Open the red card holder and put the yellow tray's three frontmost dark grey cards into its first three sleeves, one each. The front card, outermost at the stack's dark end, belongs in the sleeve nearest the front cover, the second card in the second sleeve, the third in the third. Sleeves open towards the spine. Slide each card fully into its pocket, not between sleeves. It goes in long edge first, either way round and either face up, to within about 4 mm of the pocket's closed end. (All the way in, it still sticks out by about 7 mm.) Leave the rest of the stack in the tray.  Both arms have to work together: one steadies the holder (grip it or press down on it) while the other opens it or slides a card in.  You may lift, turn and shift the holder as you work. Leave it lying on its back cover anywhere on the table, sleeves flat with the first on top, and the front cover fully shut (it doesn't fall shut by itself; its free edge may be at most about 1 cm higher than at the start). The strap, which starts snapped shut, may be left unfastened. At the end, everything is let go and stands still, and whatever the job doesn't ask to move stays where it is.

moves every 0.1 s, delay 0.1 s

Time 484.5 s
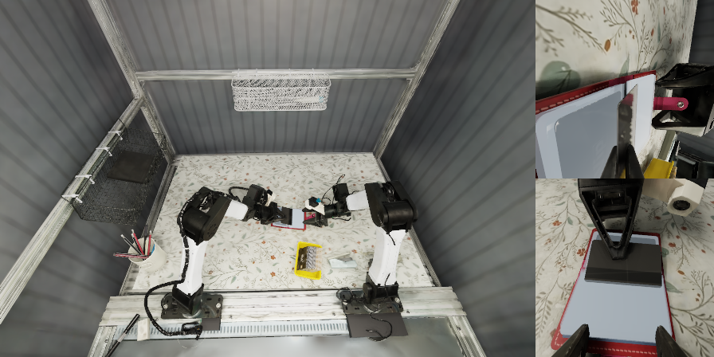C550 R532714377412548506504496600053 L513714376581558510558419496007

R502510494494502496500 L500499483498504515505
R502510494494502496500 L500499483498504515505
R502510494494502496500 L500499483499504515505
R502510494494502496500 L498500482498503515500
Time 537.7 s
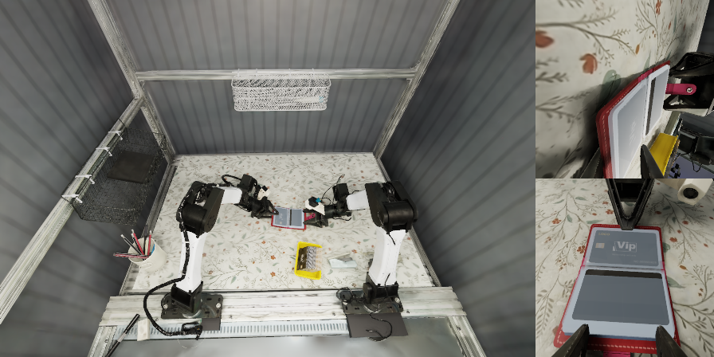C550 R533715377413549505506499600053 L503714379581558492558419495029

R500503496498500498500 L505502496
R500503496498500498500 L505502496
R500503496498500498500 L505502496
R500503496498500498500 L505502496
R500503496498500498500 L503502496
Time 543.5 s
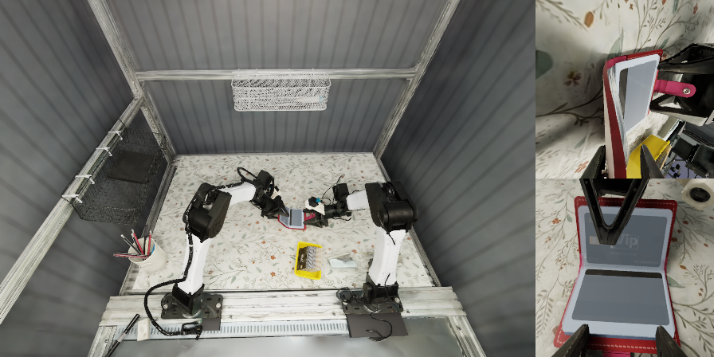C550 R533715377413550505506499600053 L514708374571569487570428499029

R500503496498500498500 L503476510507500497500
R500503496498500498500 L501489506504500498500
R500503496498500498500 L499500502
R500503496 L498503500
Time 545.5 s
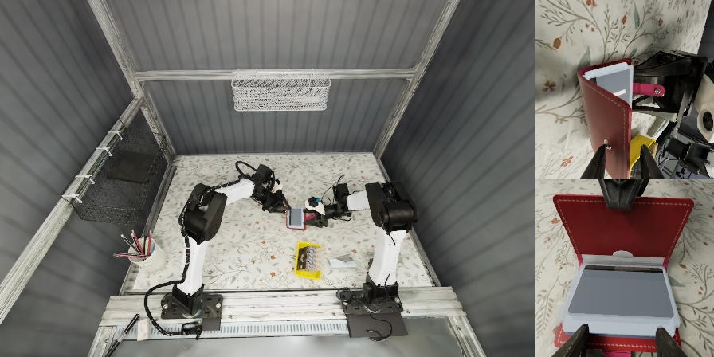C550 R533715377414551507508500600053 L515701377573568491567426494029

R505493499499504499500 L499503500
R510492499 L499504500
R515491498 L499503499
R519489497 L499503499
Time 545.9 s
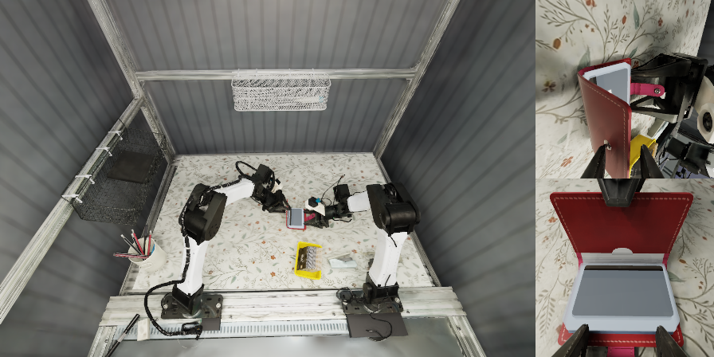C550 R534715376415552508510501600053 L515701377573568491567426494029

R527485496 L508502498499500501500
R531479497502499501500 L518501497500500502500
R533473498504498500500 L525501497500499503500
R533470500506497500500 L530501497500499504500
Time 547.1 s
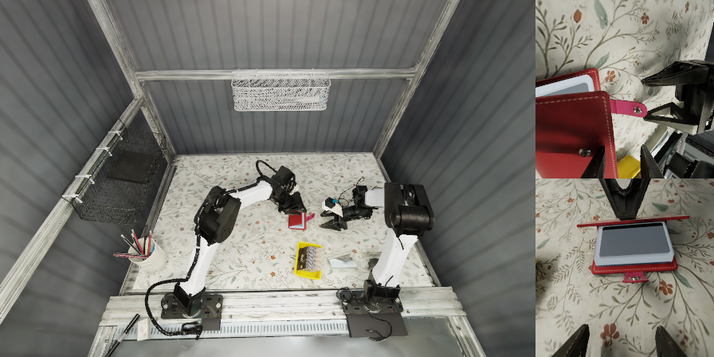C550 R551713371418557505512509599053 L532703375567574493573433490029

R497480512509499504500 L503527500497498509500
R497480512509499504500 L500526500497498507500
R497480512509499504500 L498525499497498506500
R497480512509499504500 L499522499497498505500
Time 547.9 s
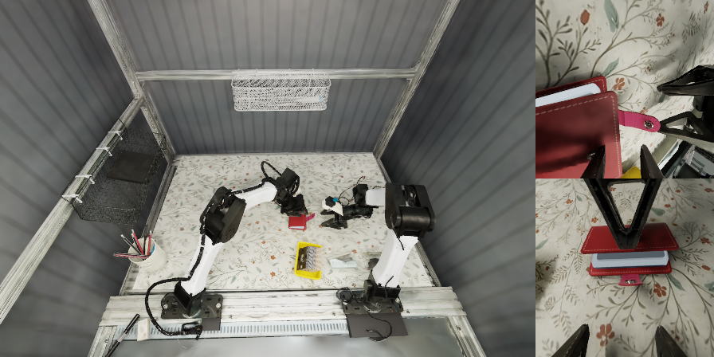C550 R551710373418557507511503599053 L533707375563578494577437490029

R497492503503500504500 L499527498497499504500
R497495502502500504500 L499524498497499504500
R497496502501500503500 L498522498497499504500
R498496502501500503500 L498522498497499504500
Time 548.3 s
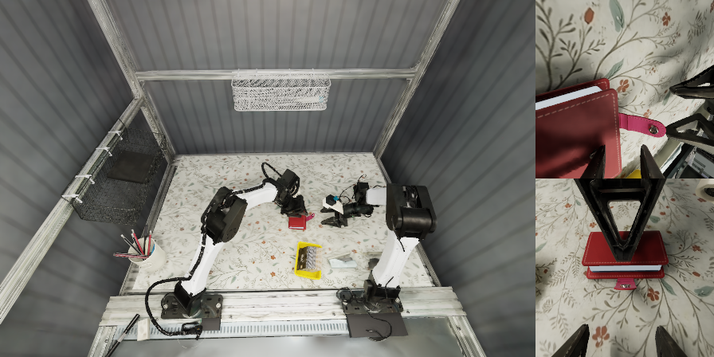C550 R551709374418557508511502599053 L533708375562578494577437490029

R498496502501500503500 L498522498497499504500
R498496502501500503500 L498522498497499504500
R498496502501500503500 L498522498497499504500
R498496502501500503500 L498519498497499503500
R498497502501500503500 L497514498498499503500
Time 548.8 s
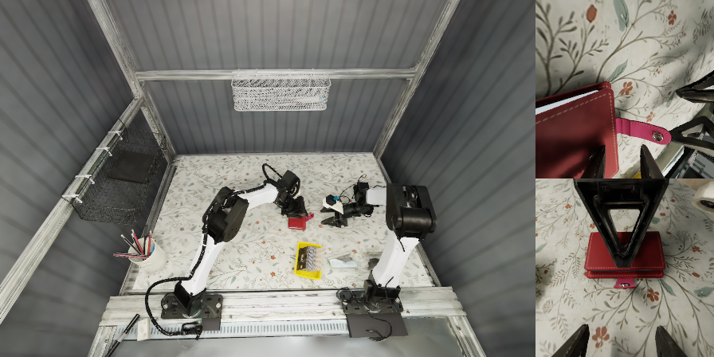C550 R551709374417555508511502599053 L534711375563578494577437490029

R499498501 L495512498498498504500
L495512498498498504500
L495512498498498504500
L495512498498499504500
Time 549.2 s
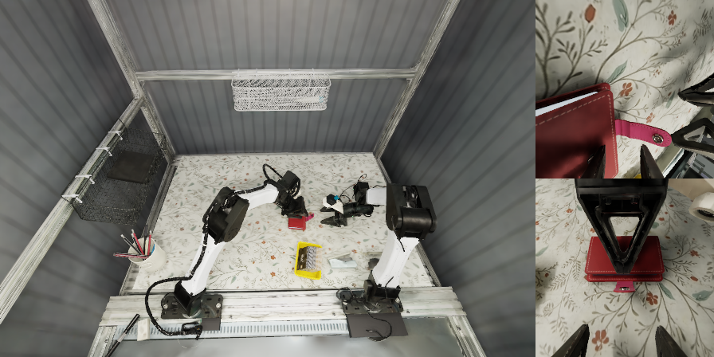C550 R551708374416554508511501599053 L534711375563578494577437491029

L495512498498499503500
L496512497498499503500
L495512498498499503500
L495512497498499503500
L495512497498499503500
L495512497498499503500
L496512497498499503500
L495512497498499503500
L495512497498499503500
L495504497498499503500
L494496497498500503500
L493488498498500503500
L491480498498500503500
L485473499499500504507
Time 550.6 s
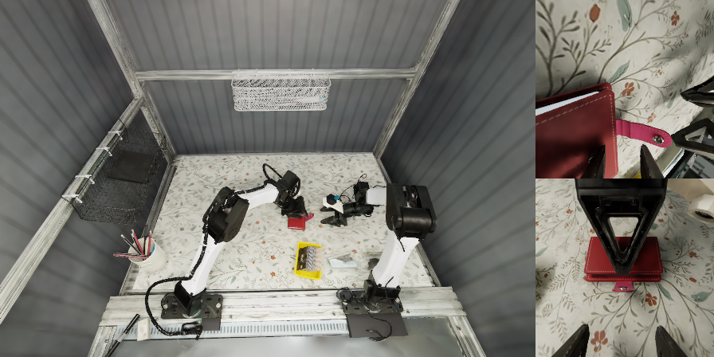C550 R551708374416554508511501599053 L533711375560579493579439492029

L481466500500500505507
L475458501501500505511
L470451504502500505507
L467444506503500504511
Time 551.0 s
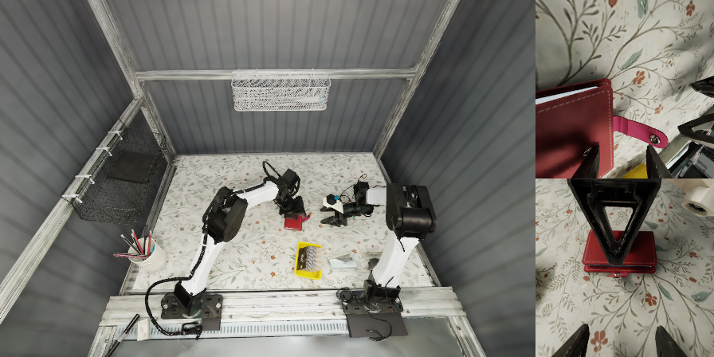C550 R551708374416554508511501599053 L528708374554584490584446494042

L468440508505501503507
L479448505505501501500
L488458501504502499500
L495467499503502498500
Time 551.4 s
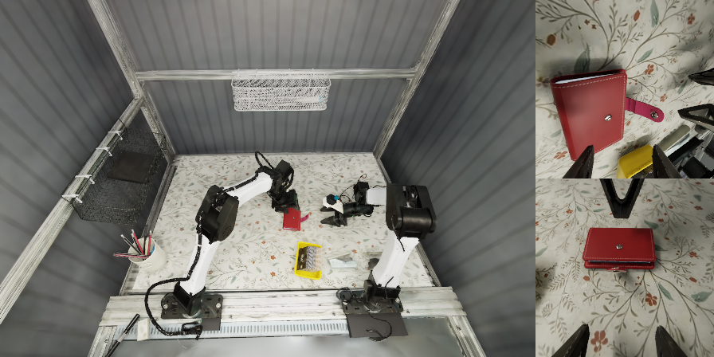C550 R551708374416554508511501599053 L521701376549587491587451494049

L497471500503502497500
L499470502504501496500
L500471503505501495500
L501471503505501495500
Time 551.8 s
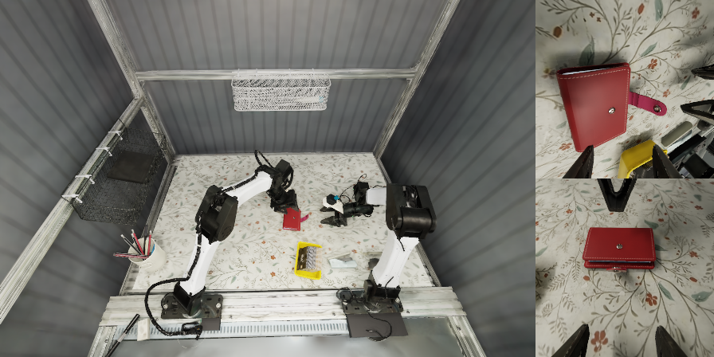C550 R551708374416554508511501599053 L520700375547587490587452494049

L501471503505501495500
L501471503505501495500
L501471503505501495500
L501470503504501495500
L501472503504501495500
L501478503503500496500
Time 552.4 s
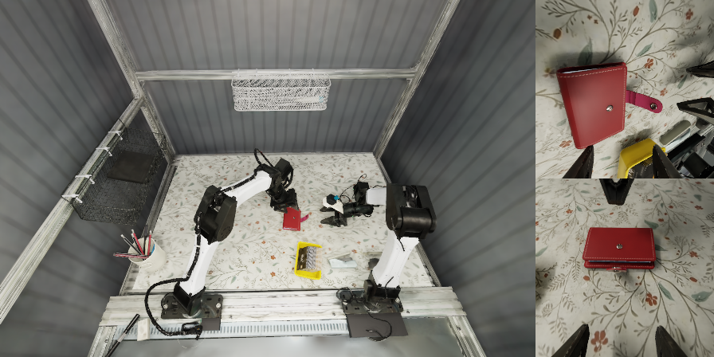C550 R551708374416554508511501599053 L520697375549587492587451492049

L501485502502500497500
L500488502501500497500
L500489502
L500489502
L500489502
L500489502
L500489502
L501489501
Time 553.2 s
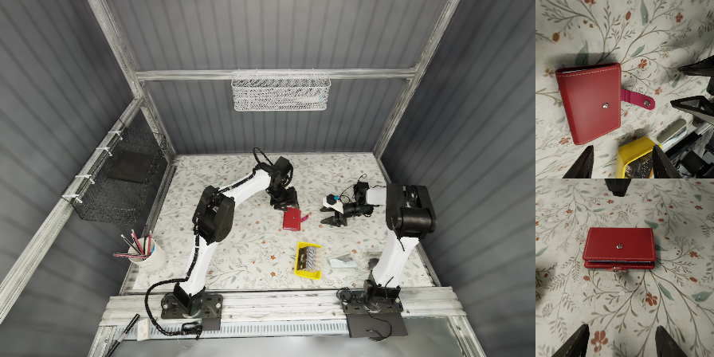C550 R551708374416554508511501599053 L520695376550587493586450492049

L502491500
L502494499
L502497499
L502497499
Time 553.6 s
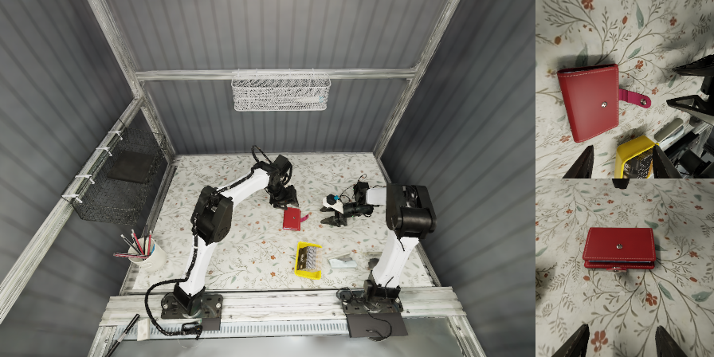C550 R551708374416554508511501599053 L520694376551586494586449492049

L502497499
L502498499
L502498499
L502498499
L502498499
L502497499
L502498499
L502498499
L501498500
L501498500
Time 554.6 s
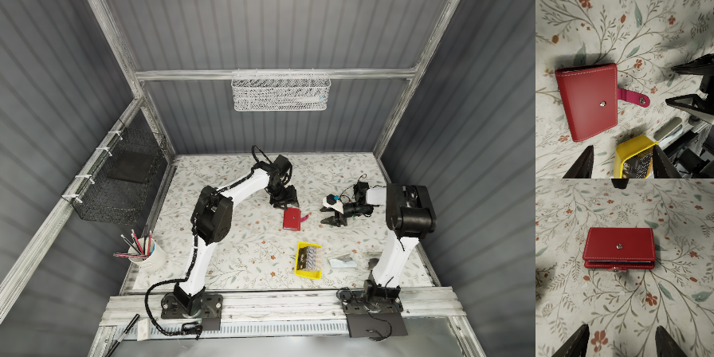C550 R551708374416554508511501599053 L520694376551586493585449492049

L501498500
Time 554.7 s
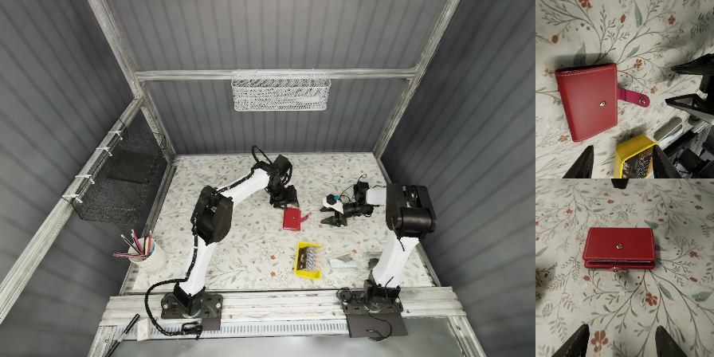C550 R551708374416554508511501599053 L520694376551586493585449492049

done
